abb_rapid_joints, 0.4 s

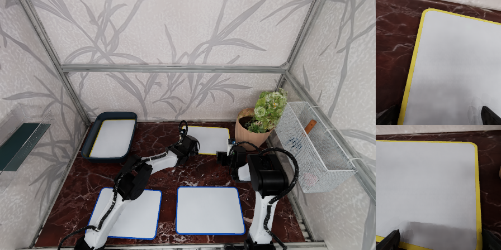R joints 0 119 46 43 -9 1, 486 -277 16, 86 15 -49, 12 -99 -9, 88. L joints -41 145 110 -7 -25 -35, 527 -60 21, 78 -12 -62, -1 -98 18, 84. Camera -121 -34 888, 69 -3 -73, -2 -100 2
T_ROB_R: MoveAbsJ [0.5,118.8,46.1,42.9,-8.6,1.2], vmax, fine, tool0;
T_ROB_R: g_MoveTo 87.8;
T_ROB_L: MoveAbsJ [-40.7,144.9,109.6,-7.4,-25.1,-34.7], vmax, fine, tool0;
T_ROB_L: g_MoveTo 84.1;

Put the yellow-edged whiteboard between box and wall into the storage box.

T_ROB_R: MoveAbsJ [5.1,113.1,36.0,46.2,-4.9,4.9], vmax, fine, tool0;
T_ROB_R: g_MoveTo 88.5;
T_ROB_L: MoveAbsJ [-42.7,135.7,93.0,-2.7,-24.9,-36.5], vmax, fine, tool0;
T_ROB_L: g_MoveTo 84.8;
